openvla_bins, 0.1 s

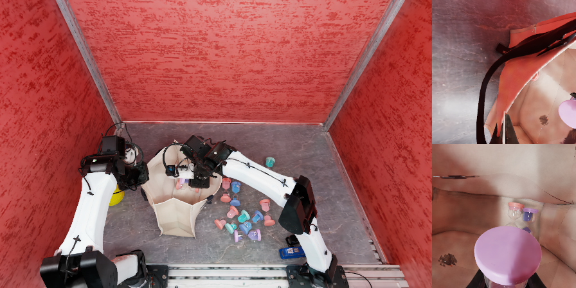R -87 134 815, -39 42 82, -4 -90 44, 35. L -250 122 776, 22 25 94, 92 -36 -12, 2. Camera 888, 2 -63 -77

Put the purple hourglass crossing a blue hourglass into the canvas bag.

125 135 136 125 130 131 83 128 128 128 128 128 128 0
